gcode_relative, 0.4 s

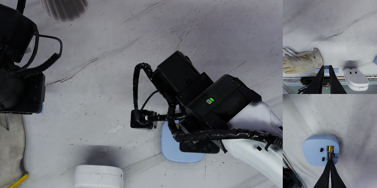R 227 -93 61, 0 0 -100, 100 -1 0, 0. L 258 212 111, 1 0 -100, -1 -100 0, 15. Camera 154 0 753, 19 1 -98, 4 -100 0

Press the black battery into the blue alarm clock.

T1 G91 G1 X-12.6 Y-10.3 Z-25.4 A-3.4 B3.7 C-0.5 S0.0
T2 G91 G1 X0.0 Y0.0 Z0.0 A0.0 B0.0 C0.0 S0.0
